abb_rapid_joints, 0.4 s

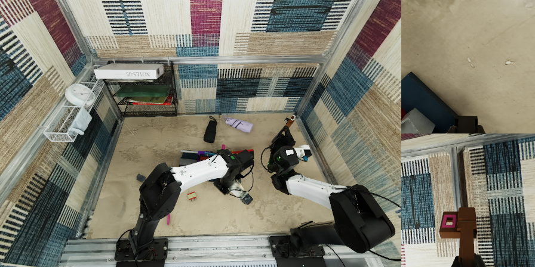R joints 20 80 31 60 46 92, 389 -294 268, 89 -44 12, 18 9 -98, 12. L joints -60 115 94 -63 0 80, 214 -46 88, 5 -9 -99, -66 74 -10, 14. Camera -109 69 863, 63 0 -78, -2 -100 -1
T_ROB_R: MoveAbsJ [19.6,79.8,30.6,60.4,45.8,91.9], vmax, fine, tool0;
T_ROB_R: g_MoveTo 11.7;
T_ROB_L: MoveAbsJ [-59.5,114.7,94.2,-62.6,-0.5,79.5], vmax, fine, tool0;
T_ROB_L: g_MoveTo 13.7;

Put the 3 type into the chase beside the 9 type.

T_ROB_R: g_MoveTo 5.9;
T_ROB_L: MoveAbsJ [-51.9,103.2,89.6,-57.1,11.1,71.1], vmax, fine, tool0;
T_ROB_L: g_MoveTo 7.9;
